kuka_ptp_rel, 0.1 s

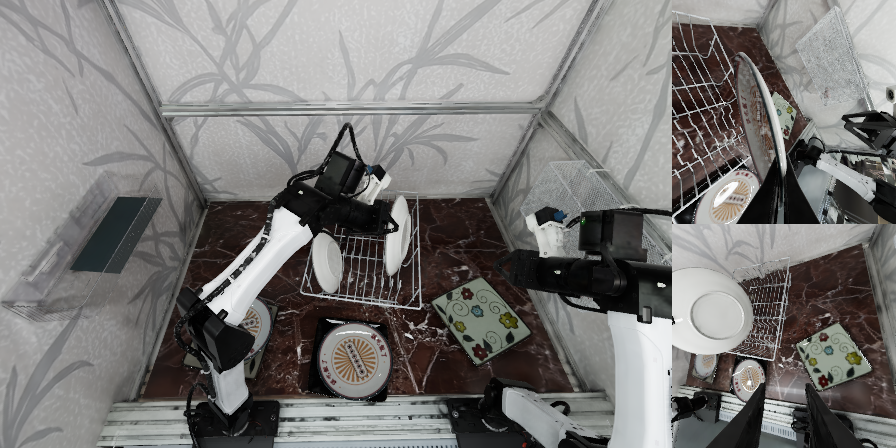R joints -10 59 90 -85 -20 3, 207 -283 350, 60 25 -76, 0 -95 -32, 40. L joints -40 104 118 -56 30 -28, 308 -62 359, 17 -79 -58, -50 -58 64, 4. Camera -114 66 876, 64 -1 -77, -1 -100 0

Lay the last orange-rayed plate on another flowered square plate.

R: GRIP(40.4)
L: PTP_REL {A1 -2.19, A2 0.64, A3 2.35, A4 -2.84, A5 -3.06, A6 5.12}
L: GRIP(0.0)
